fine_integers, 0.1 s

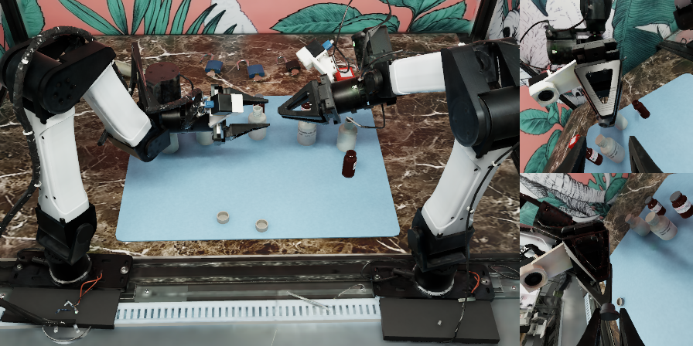R 249 -56 168, -5 95 -31, 54 -24 -81, 17. L 247 -9 163, 14 -99 -3, -77 -9 -63, 39. Camera -576 -33 862, 69 2 -72, 3 -100 0
24869,-5556,16825,-18133,-5650,-3424,1721,24651,-884,16319,9557,-16955,17582,3942

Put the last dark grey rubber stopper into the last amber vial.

24741,-9830,14849,-21353,-1580,-1326,0,24950,-4548,13627,14032,-14194,17280,4568
